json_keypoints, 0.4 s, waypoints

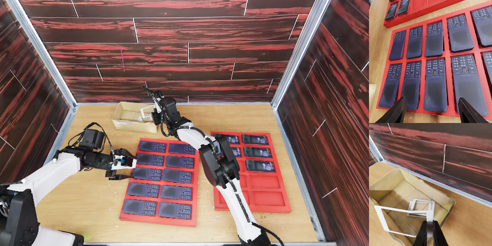R 580 63 137, 76 50 -41, 53 -85 -6, 6. L 282 136 126, 14 -73 -66, -95 9 -31, 65. Camera -109 -79 879, 63 1 -77, 0 -100 -1
{"right": {"points": [488.3, 2.3, 185.3, 572.9, 73.8, 137.5, 586.5, 51.9, 135.8]}, "left": {"points": [265.1, 223.7, 205.2, 242.1, 139.7, 112.3, 322.7, 131.6, 138.7]}}

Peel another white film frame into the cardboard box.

{"right": {"points": [522.7, 33.8, 191.3, 616.6, 106.9, 173.1, 627.6, 90.1, 173.0]}, "left": {"points": [265.1, 223.7, 205.3, 242.3, 139.8, 112.4, 322.2, 131.7, 138.5]}}
